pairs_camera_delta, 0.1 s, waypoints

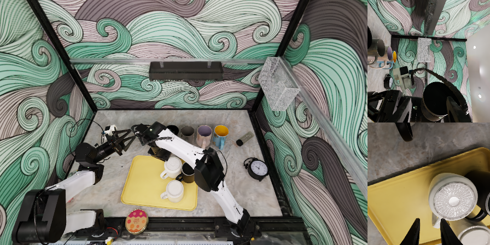R -99 172 847, 8 52 85, 91 31 -27, 27. L -236 55 760, 82 -52 25, -17 -63 -76, 48. Camera 898, 0 -65 -76

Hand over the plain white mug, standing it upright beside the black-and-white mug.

R: position x=-10 y=+46 z=-40 rotation rx=+1.5 ry=+13.9 rz=+14.7 grip=+1 | L: position x=-1 y=+0 z=+0 rotation rx=-0.1 ry=+0.5 rz=+0.6 grip=+1
